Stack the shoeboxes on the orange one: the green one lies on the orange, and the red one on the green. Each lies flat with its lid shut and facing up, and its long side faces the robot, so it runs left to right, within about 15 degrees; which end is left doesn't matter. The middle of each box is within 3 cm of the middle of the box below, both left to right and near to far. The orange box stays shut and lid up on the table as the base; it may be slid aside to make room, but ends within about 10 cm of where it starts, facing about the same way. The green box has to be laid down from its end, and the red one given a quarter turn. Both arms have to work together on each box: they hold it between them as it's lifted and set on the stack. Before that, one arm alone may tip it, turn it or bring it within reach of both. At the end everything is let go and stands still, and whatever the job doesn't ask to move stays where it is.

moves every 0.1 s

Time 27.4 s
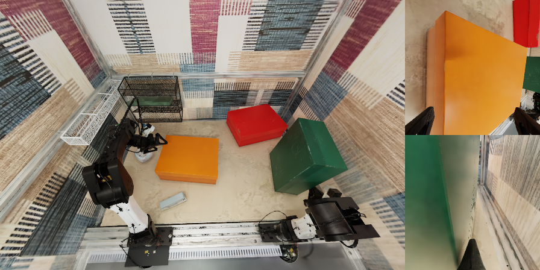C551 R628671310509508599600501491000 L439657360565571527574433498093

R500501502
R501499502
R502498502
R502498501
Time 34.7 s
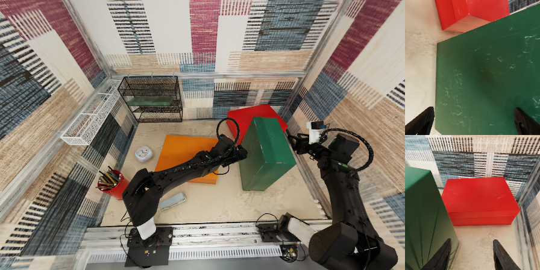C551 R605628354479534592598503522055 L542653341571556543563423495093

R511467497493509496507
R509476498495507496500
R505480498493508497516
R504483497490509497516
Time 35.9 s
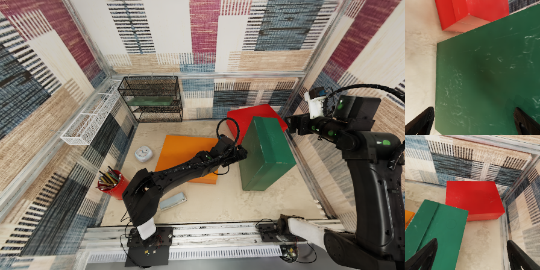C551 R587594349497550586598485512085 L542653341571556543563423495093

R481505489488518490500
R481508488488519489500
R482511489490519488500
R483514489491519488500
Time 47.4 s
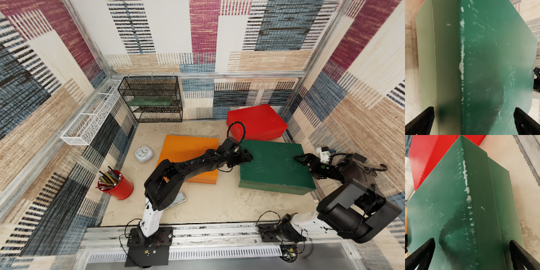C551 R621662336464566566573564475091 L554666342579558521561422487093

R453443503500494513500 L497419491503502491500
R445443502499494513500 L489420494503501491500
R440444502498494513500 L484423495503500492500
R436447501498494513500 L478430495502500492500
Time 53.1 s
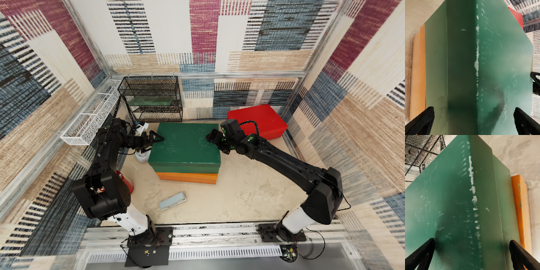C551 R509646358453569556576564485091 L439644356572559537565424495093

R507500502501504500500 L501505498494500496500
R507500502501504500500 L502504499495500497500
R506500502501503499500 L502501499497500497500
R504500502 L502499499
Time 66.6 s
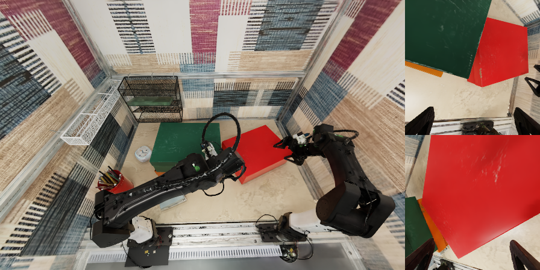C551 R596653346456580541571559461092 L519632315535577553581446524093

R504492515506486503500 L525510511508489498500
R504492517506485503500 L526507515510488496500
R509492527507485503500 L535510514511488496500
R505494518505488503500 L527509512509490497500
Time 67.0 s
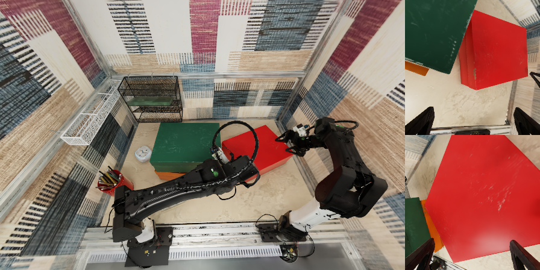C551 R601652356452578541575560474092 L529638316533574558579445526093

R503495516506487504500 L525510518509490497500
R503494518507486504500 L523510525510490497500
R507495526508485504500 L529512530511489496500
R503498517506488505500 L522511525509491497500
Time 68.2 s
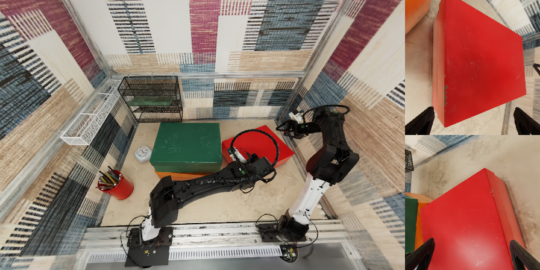C551 R610654381441569541578561511092 L549653331530566569574438527093

R497503503502494506500 L501506524507494500500
R496501501501495506500 L500505522507495500500
R496501500501495506500 L499504520506495500500
R496501499500496506500 L499504520506495501500
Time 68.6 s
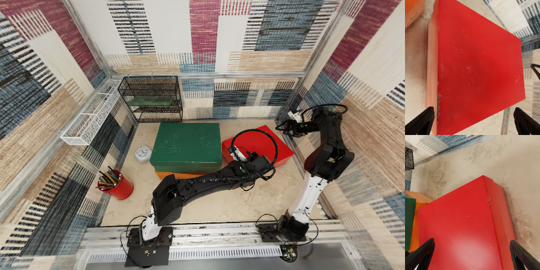C551 R611656384439568541578560516092 L551654334531564570573437526093

R496501499500496506500 L498506519506494502500
R496502498500496506500 L499507519506494502500
R495501496499497506500 L497504516505495501500
R494500494499498506500 L496501515505495501500
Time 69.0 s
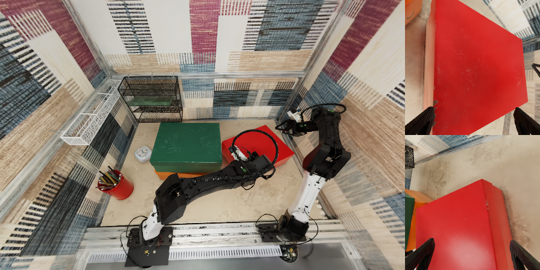C551 R611657386438567541577560519092 L552656336530564571573437526093

R494498493498498506500 L495499513505495501500
R494498493498498506500 L495500512505495501500
R495498493498498505500 L495500511505495501500
R494499493498499506500 L495500511505495501500
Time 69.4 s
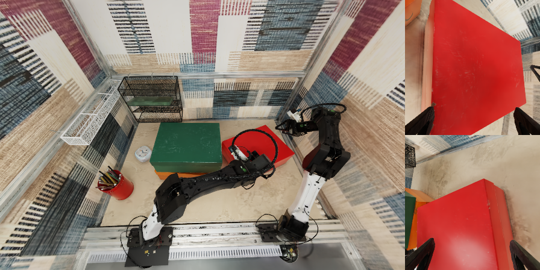C551 R611656385437566540577561520092 L552656337529562572572436526093

R496500494498499505500 L494501510504496502500
R497500496499500504500 L495503507502497502500
R499501497 L497502504
R499502498
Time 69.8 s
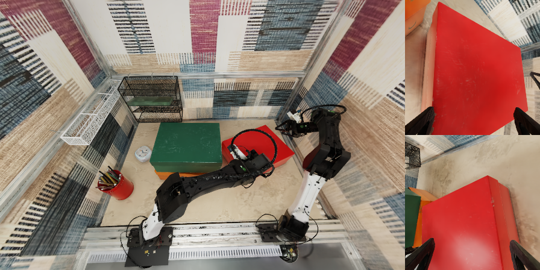C551 R610656384434564539574564519092 L550656339526561575572436527093

hold
hold
R500498500
R500497501
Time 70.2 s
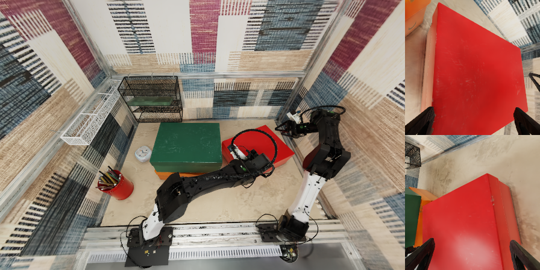C551 R610657384433564538573566518092 L550656339526561575572436527093

R500496501
R500495501
R501495501 L499501499
R500495501 L500501499
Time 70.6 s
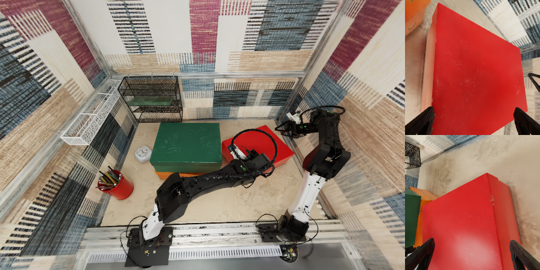C551 R610658384433564538573566518092 L550656339526561575572436527093

R500495500
R500495500
R500495500
R500496500
R500496500
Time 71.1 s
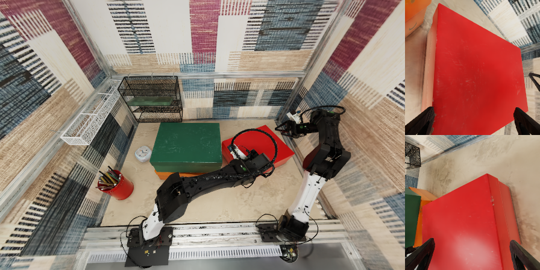C551 R610657384433564539573565519092 L550656339526561575572436527093

R500497500
R500498500
hold
hold
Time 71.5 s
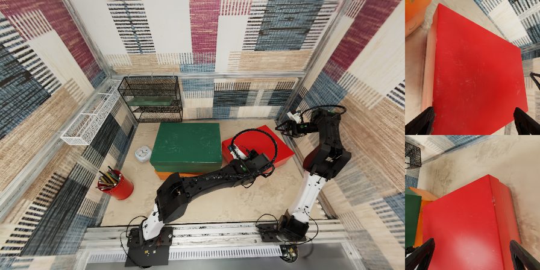C551 R610656384434564539574565519092 L550656339526561575572436527093

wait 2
R496500507499502504500 L497500498502508499500
R492500513498503508500 L495500497503516497500
R489502517498504512500 L492500495505521497500
R487510519496503515500 L495486498507523492500
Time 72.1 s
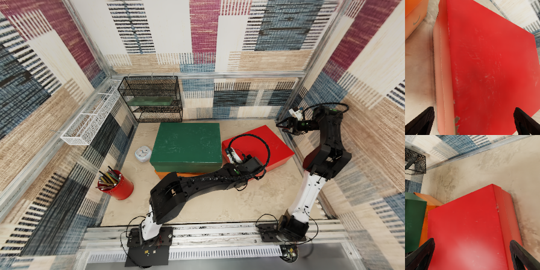C551 R609651387433560543572567519092 L546665337532564570578441519093

R488535514493499514500 L505486501508518489500
R492552510491497511500 L510497501507512490500
R494547504491497508500 L511499501506507492500
R496546502493496506500 L508508501505504494500
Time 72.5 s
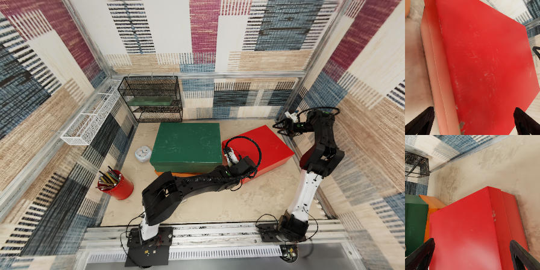C551 R608659389428557540567573515092 L547666338543560568576436508093

R495543500495495505500 L506513501504503495500
R494543500496494505500 L504519501503502497500
R494543500496495505500 L504521501502502498500
R494540499496496504500 L504517501502501498500
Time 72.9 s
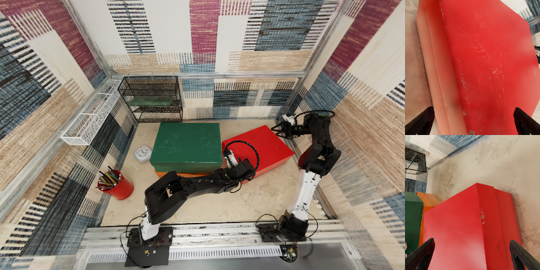C551 R608666390426556537565574517092 L548673338545558568575434507093

R493536498496497504500 L504512501502501498500
R493533499497498503500 L503509501502501498500
R493528500498498503500 L502507500
R492520499499498503500 L502506501
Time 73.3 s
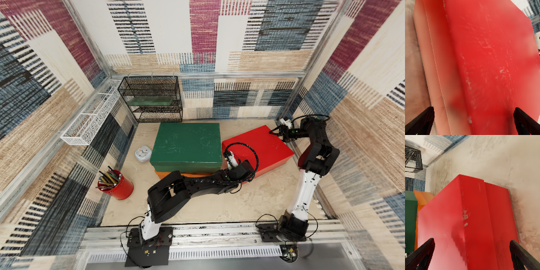C551 R607673389425556535564575515092 L549675338545557568574434506093

R491512499 L504504501
R489510497499498503500 L506501502
R487505496499498502500 L507500502501501498500
R489500497 L506500502
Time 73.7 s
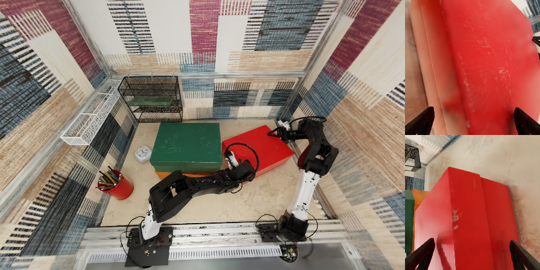C551 R605676389425556534563576515092 L550676339546556569574433506093

R491498498 L504500501
R494499499 L503500500
R494502498 L502500500
R494504497498500503500 L502500500
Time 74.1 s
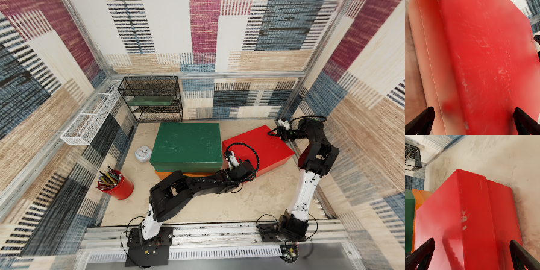C551 R605675389425556535564575516092 L550676339546556569573432506093

R494504497498500503500
R495503498
R496503499
R496503499
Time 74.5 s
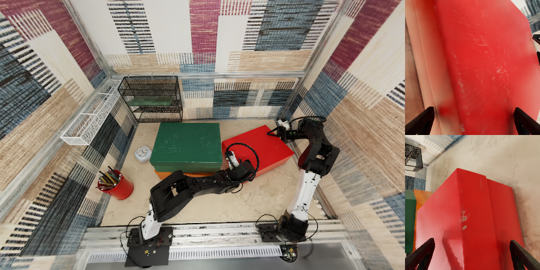C551 R604675389424555535563576516092 L551676339547556568573432505093

R497503499
R498503498
R499503498
R499503498
R499503498
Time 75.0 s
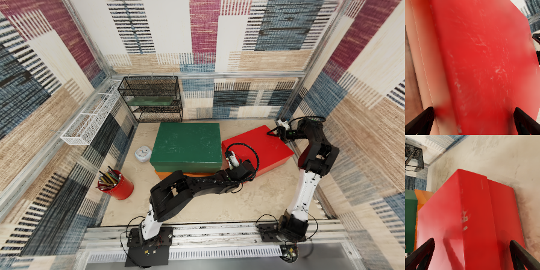C551 R604675389424555535562577516092 L551676339547556568573432505093

R499503498
R499503498
R499504498
R499504498
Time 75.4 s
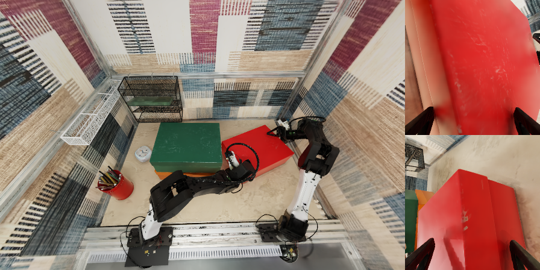C551 R604675389424554535562577516092 L551676339547556568573432505093

R500503499
R498503498 L501498500501501499500
R496503497497499501500 L503497500
R492502495496498502500 L506493499501502497500
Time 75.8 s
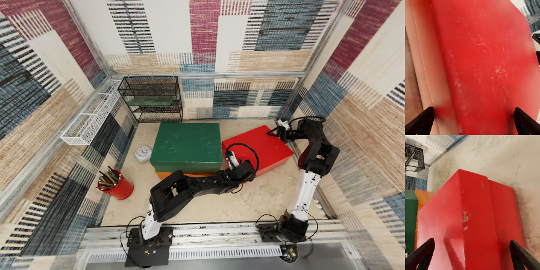C551 R604675389424554535562577516092 L551676339547555569573432505093

R488502494495498503500 L510489499501502495500
R483500492494497505500 L514482500502503492500
R478498491493497507500 L519475501503504489500
R479491490493497507500 L519467502504504488500
R480484490494498508500 L519459504505503487500
R481473489495498508500 L519449504505504487500
R482464489495499508500 L519438504506505486500
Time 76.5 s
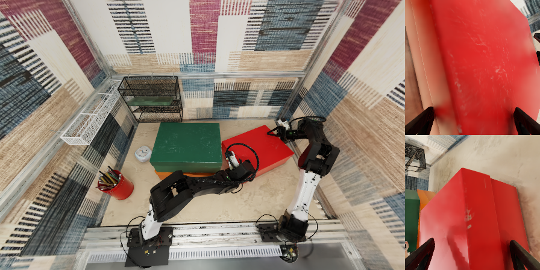C551 R603674388423554535561578516092 L551676339548556568573432504093

R487454487496501507500 L518427504506507486500
R487457487496501507500 L518428504506506486500
R490450484497503507500 L518420505507507486500
R491456486497503507500 L519425506507506485500
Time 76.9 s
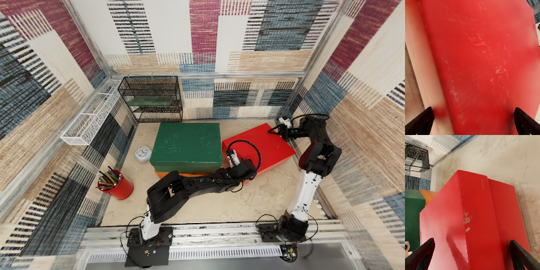C551 R603668387423554536562577516092 L552671337550558564575433502093

R491463487496503507500 L518431507508505485500
R493459484495504508500 L516426508508506485500
R492467485494504508500 L514430509508504485500
R495457481494505508500 L514420509508506485500
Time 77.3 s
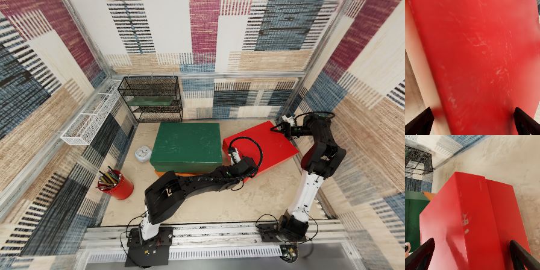C551 R604662386425554538562577515092 L553667336553559561575434499093

R493460483495504508500 L513423510509504484500
R491465485495503508500 L513429510509503484500
R492458483496505508500 L513423510509505484500
R491463485496504508500 L514427509509505484500
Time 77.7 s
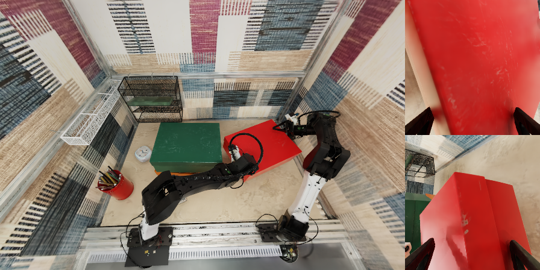C551 R606658384426554540563577513092 L553663336555559559575434497093

R491465485496503508500 L514428510509504484500
R492457483497505508500 L512421510509505484500
R491463484496504508500 L512426509509504484500
R490465485496503508500 L513429509509504484500
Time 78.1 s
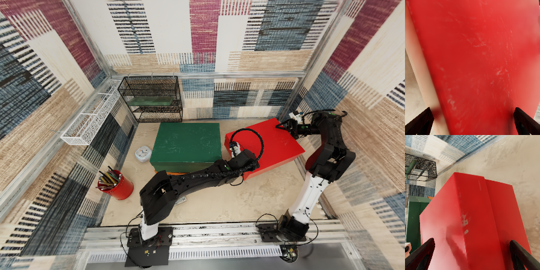C551 R607653383428554543563577511092 L553658336557560557575434494093

R491455481497504508500 L511421509509506484500
R490461483496504508500 L512425508509505484500
R489463484497503508500 L512428508509504484500
R490452481498505508500 L511420507510506483500
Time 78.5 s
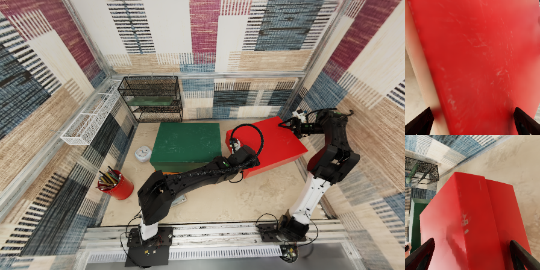C551 R609648381429553546563577509092 L552653337558560555575434492093

R489458482497504508500 L512425506509506484500
R488463483497503508500 L512429507509505484500
R488454479497505508500 L510421506509507484500
R487459481497504509500 L510426505509506484500
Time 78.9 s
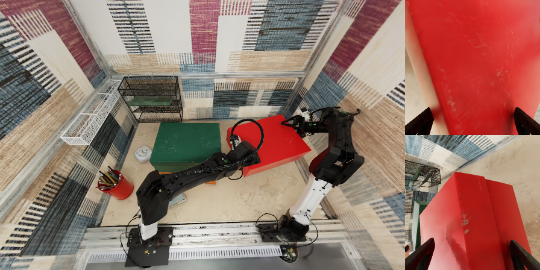C551 R610643380431553549564577507092 L552648337560560552574434490093

R486463482497503509500 L510429505510505484500
R487454478497504509500 L509422504510508484500
R486460481496503509500 L510427504509507485500
R486446475497506509500 L507414505509510485500
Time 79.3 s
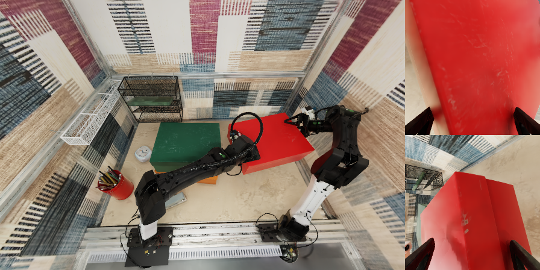C551 R611638377432553551563577503092 L550642339562560550574434487093

R484450478499505508500 L509422503509509484500
R483439474500507507500 L507415501509512485500
R483450478499505507500 L510427498509511485500
R479445476499505508500 L506420496508514486500
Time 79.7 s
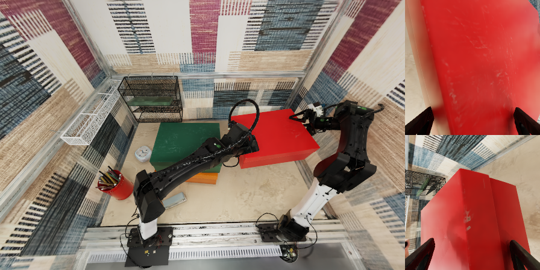C551 R611627374437553556564577500092 L547632342564559549573434484093

R475439474499506508500 L502418496508516486500
R476447477499505508500 L505425495507515486500
R471443476501505507500 L500430495507515487500
R465441475501504507500 L497440491505516490500
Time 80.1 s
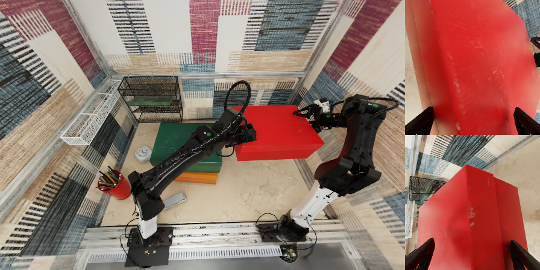C551 R609617370440553560563577494092 L542616345569555546570432477093

R456441477501503507500 L489442490504517491500
R449440479503502506500 L483444491504517492500
R445446481503501505500 L480454490503516493500
R443450484504500505500 L479461486503515493500
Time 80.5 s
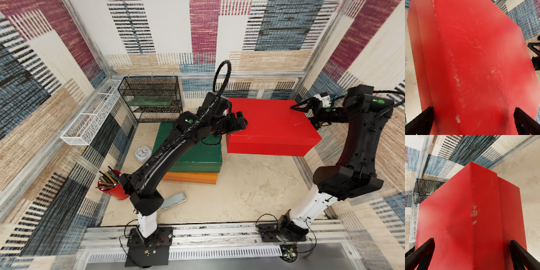C551 R599606367444555562563577489092 L530605348571555544568432474093

R455460488504499506500 L492471483502515493500
R453466491504498507500 L491470479502515492500
R450469493504497507500 L488463477504515490500
R452469492505495507500 L490461478505513489500
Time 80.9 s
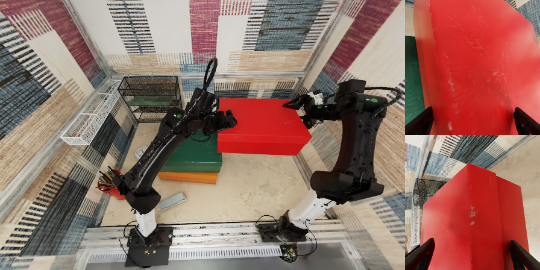C551 R589604366445557561563576485092 L520605350569559541571434476093

R448466492507494506500 L485460478506513488500
R447466493508494506500 L484462478507513488500
R452469494508495506500 L490467479506513489500
R450469496509494506500 L488468480506512489500
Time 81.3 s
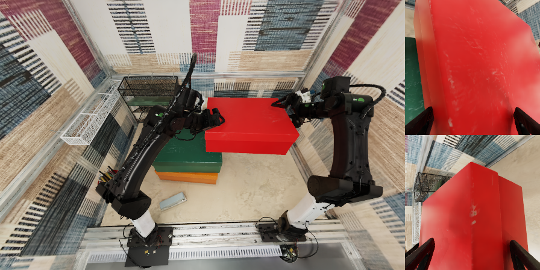C551 R578603366444558559564576486092 L509603349569559542571434477093

R449470497509494506500 L487469480506512489500
R453469498510494506500 L490472480506512489500
R450469498511494506500 L487472479506512489500
R448468498511494506500 L486472479506512489500
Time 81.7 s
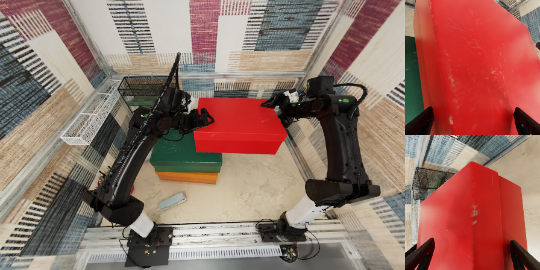C551 R565604367443560557564575485092 L497603349568559544572434478093

R453467498512494506500 L490473480506512489500
R451467500512494507500 L488474480507512489500
R449468500512494508500 L487476479506513489500
R453467500512494508500 L491477479506513489500
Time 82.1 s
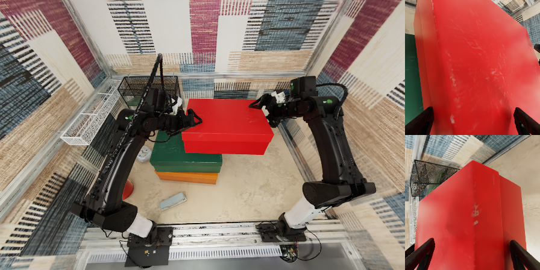C551 R553605367442561555566574486092 L485603349567559545572433480093

R451466501513494508500 L489476479506513490500
R449465502513494508500 L488478477506513490500
R453466503513494508500 L492479478506513490500
R450469504512494509500 L490481476505512490500
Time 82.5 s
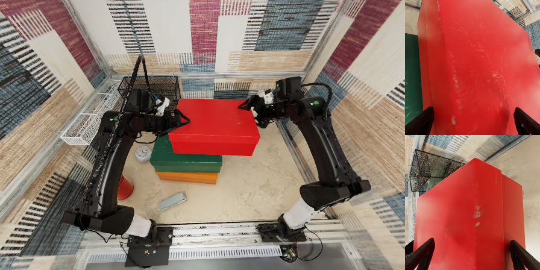C551 R542605366442561554567574489092 L474603349566558547572433481093

R448470508512495510500 L489481476505513490500
R452471510512495510500 L493481476505513490500
R449473511512495510500 L491482476505513490500
R447473512512496510500 L490484474505513489500
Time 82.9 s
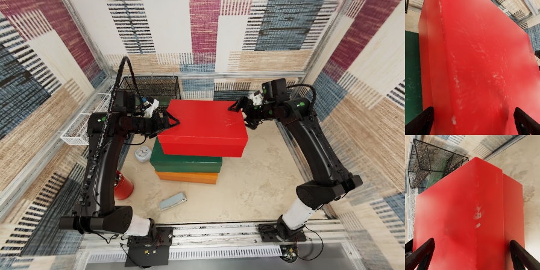C551 R530607366440562552567574489092 L463605348566558548572433482093

R452470511513496510500 L495482475505513489500
R450471511514497511500 L493486475504512489500
R450471511514497511500 L493488475505512489500
R453469511515497512500 L496489477504512489500
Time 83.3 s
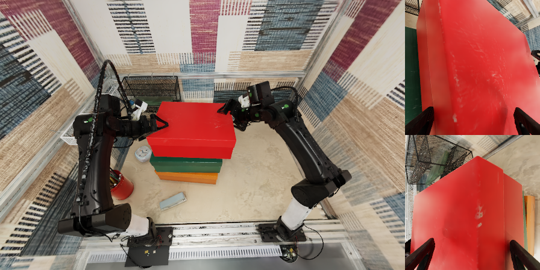C551 R519610365440562550568573491092 L452606347565557550572433482093

R453478512513497511500 L497496479503511489500
R455485514513498512500 L500501481503511489500
R461490513512498511500 L504506483502510488500
R467492513512498511500 L509506484502509488500
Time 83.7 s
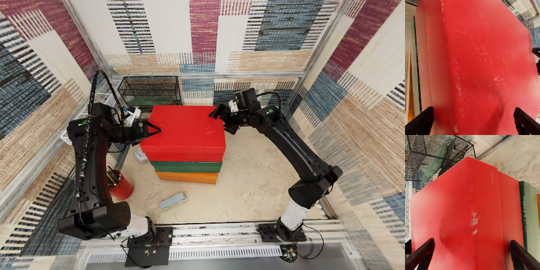C551 R511616366440562550568573492092 L444614345566558548572432484093

R475486512511499511500 L516499485504510489500
R479488508509498510500 L519493486505509490500
R483489507507498508500 L518493487502507491500
R486492507505499506500 L516494488499505492500
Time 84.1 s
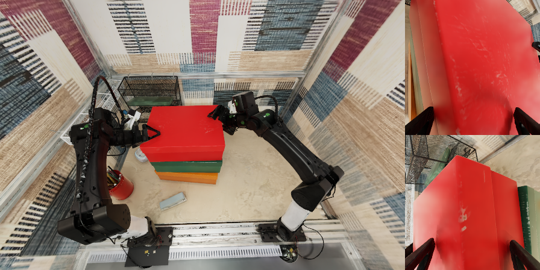C551 R510617367439559554566575493092 L443616345567556548571433479093

R491494510504501504500 L512495490498504493500
R496495512504503503500 L509496491498503494500
R499496514504504502500 L507497492498502495500
R499495514504504502500 L507497492498502496500
R502495514504504502500 L505497492498502496500
R505494515504505501500 L503497493498501496500
R507494516504505501500 L501496493498501497500
R510494516504506501500 L500496493498501497500
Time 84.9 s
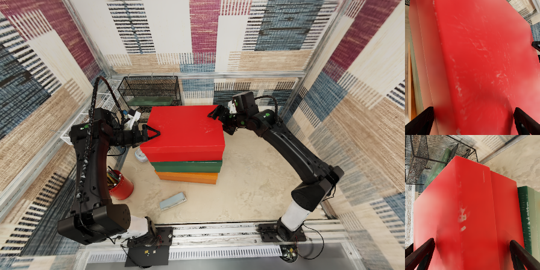C551 R510617367439559554566575493092 L443616345568556548571433478093

R513493517504506500500 L498496493498501497500
R512493516504506500500 L498495493
R511493515504506500500 L499495494
R511493515504506501500 L501495494
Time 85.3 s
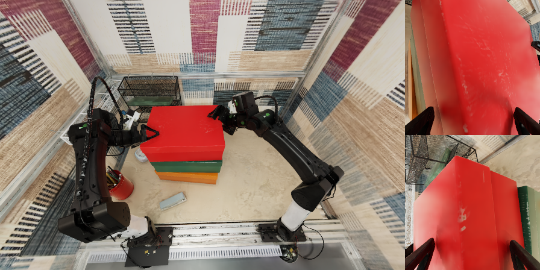C551 R510617367439559554566575493092 L442616345568555548570432478093

R511493515504506501500 L502495494
R511493515504506501500 L502495494
R510493515504506501500 L502495494
R510493514504505500500 L502495495
